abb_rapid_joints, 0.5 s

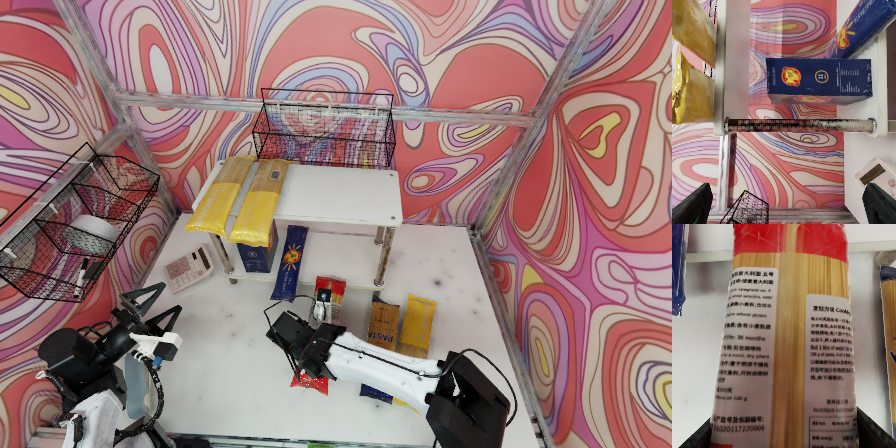R joints 61 98 68 -41 34 61, 259 -28 116, 63 -3 -78, -9 -100 -4, 73. L joints 40 48 14 32 71 91, 263 318 229, 86 -51 -1, -1 -1 -100, 93. Camera -61 -64 861, 68 2 -74, 5 -100 2
T_ROB_R: MoveAbsJ [61.3,97.5,67.7,-40.9,34.3,60.6], vmax, fine, tool0;
T_ROB_R: g_MoveTo 73.3;
T_ROB_L: MoveAbsJ [40.4,48.1,14.3,31.9,71.4,91.3], vmax, fine, tool0;
T_ROB_L: g_MoveTo 93.4;

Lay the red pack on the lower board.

T_ROB_R: MoveAbsJ [59.9,101.7,77.2,-37.7,36.7,55.7], vmax, fine, tool0;
T_ROB_R: g_MoveTo 33.0;
T_ROB_L: g_MoveTo 93.8;
